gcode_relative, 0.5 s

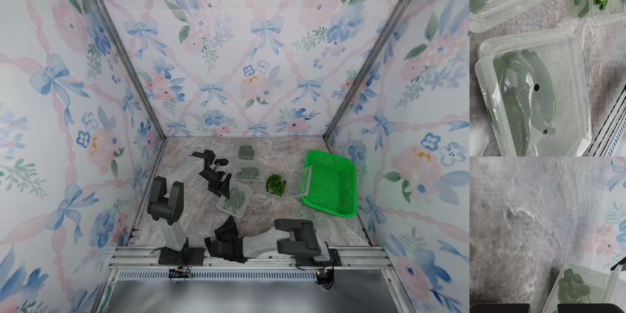R 165 83 25, 86 30 -42, 38 18 91, 0. L 244 123 101, -19 -65 -73, -44 -61 66, 73. Camera -126 59 886, 62 1 -78, 1 -100 -1

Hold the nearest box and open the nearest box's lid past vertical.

T1 G91 G1 X0.6 Y0.2 Z0.4 A-0.1 B0.1 C-0.1 S0.0
T2 G91 G1 X6.0 Y12.8 Z-1.3 A-2.7 B2.5 C0.0 S73.0
